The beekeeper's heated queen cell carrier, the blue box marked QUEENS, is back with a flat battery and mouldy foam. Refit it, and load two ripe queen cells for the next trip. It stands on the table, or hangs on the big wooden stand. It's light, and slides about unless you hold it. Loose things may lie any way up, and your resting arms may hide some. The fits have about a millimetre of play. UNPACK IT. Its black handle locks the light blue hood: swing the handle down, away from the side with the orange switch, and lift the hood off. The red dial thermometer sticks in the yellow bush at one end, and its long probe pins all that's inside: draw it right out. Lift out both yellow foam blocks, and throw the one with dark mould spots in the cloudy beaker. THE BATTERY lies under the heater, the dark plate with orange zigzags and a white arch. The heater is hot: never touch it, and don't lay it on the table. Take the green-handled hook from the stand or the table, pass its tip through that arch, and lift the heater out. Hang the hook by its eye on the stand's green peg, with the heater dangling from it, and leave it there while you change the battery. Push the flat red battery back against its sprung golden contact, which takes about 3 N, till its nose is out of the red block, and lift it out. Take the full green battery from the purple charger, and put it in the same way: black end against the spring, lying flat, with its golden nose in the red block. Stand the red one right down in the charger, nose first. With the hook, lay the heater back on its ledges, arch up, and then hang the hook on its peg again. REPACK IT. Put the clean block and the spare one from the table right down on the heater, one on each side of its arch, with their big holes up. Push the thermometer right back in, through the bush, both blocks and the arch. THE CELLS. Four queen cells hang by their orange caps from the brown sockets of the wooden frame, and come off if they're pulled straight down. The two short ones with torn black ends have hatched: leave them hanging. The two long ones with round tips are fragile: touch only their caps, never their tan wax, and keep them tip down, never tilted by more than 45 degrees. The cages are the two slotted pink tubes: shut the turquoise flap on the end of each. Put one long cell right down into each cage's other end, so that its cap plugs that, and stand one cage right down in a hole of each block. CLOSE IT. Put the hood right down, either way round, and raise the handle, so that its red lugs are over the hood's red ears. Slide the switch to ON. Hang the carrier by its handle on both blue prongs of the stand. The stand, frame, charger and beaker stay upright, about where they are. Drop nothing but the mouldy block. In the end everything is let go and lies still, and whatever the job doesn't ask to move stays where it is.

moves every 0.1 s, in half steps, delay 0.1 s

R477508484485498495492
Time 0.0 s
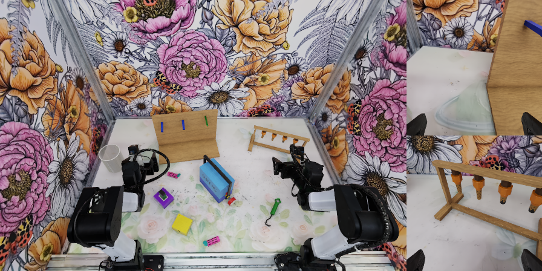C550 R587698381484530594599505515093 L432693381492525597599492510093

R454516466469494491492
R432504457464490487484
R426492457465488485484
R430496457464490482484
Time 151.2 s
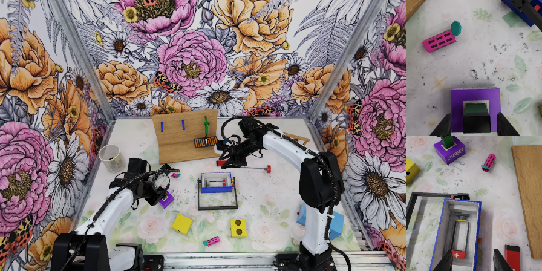C550 R516691365429570491487500599039 L456706343534587537573501432044

R457450430493484546500 L497520492496496504500
R462460437491486540500 L497520492496496504500
R461458434491486540500 L498520495496496503492
R462456432491488540500 L497514496496498503492
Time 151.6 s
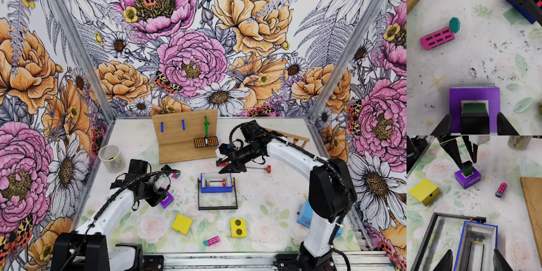C550 R512684356418556486481497598039 L456708343532587536574501433043

R458476423489486532500 L497490492495498502484
R450490420488484525500 L499468484491500500484
R459498447489488517500 L506442492497504496484
R476506468490492511500 L514418507506506492484
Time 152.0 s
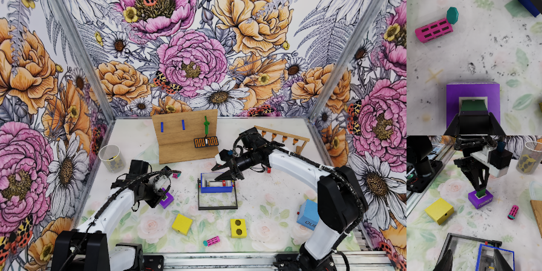C550 R507680346413545480476496597039 L456708341531589534575499434026

R488502488492496507500 L530418511515512483492
R492502489492498507500 L547426510520518474492
R495504488491498505500 L560438501523526467492
R495506488491498505500 L570442499526530461490
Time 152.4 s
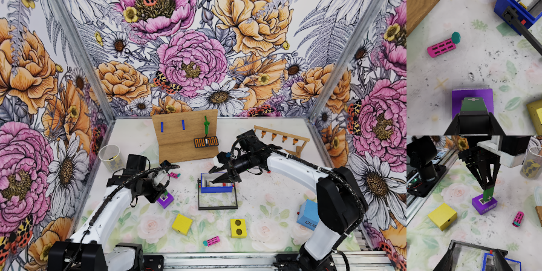C550 R505680344412543479475497597039 L459699343537585537573499432026

R497504492494498504500 L574444499529534459490
R496504494 L577446498532536458490
R497504496 L579444499533538456490
R497504496 L578438500537538456490
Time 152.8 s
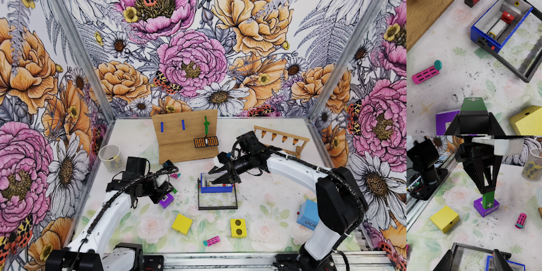C550 R505680343411540478475499597039 L467694342555574540564494423026

R499504497 L578434500539538457490
R499506497 L578432500540536455490
R499504497 L576428500540536455490
R500504500 L569428501537534456490
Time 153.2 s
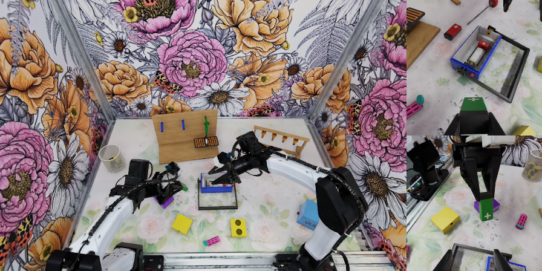C550 R505680343411540477475499597039 L477690342572557539551494414026

L554432500533528465490
L547442499528526469490
L543454494523524471490
L540462491520522474490
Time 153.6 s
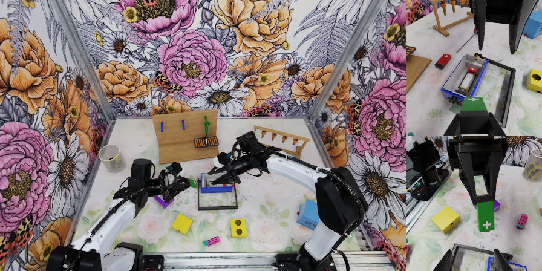C550 R505680343411540477474499597039 L485684342584541536541498409026

L532466489518518478490
L527468491515516483490
L522474491512516486490
L522482491509516487490
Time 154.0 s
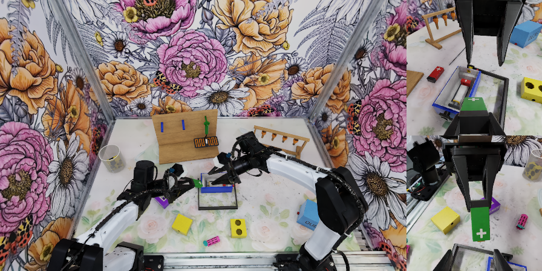C550 R505680343411540477474499597039 L489683341588533533535499406026

L520488486508514488490
L518488486507512490490
L513482491509510491490
L509480495508508493490
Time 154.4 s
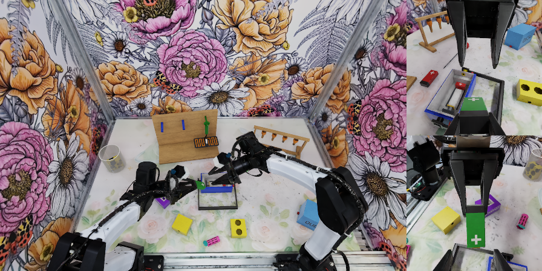C550 R505680343411540477475500597039 L491684340590530530532498405026

L507482495507508495490
L505484494507508495490
L505484494507508495490
L504486496506508496490
